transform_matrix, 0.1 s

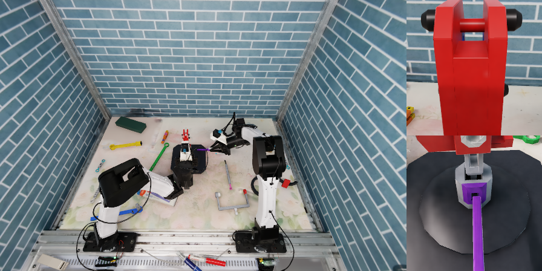R 418 -117 93, -1 87 -49, 100 1 -1, 12. L 374 10 164, 100 5 0, 5 -100 1, 22. Camera -151 -63 861, 65 -1 -76, 0 -100 1
right matrix: 0.003 1.000 -0.014 0.418 0.494 0.011 0.870 -0.117 0.870 -0.009 -0.494 0.093; gripper: 0.012
left matrix: -0.003 0.054 0.999 0.374 0.012 -0.998 0.054 0.010 1.000 0.012 0.003 0.164; gripper: 0.022

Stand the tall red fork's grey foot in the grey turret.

right matrix: 0.001 1.000 -0.013 0.418 0.494 0.011 0.870 -0.117 0.870 -0.008 -0.494 0.093; gripper: 0.000
left matrix: -0.004 0.045 0.999 0.374 0.020 -0.999 0.046 0.011 1.000 0.020 0.003 0.157; gripper: 0.010
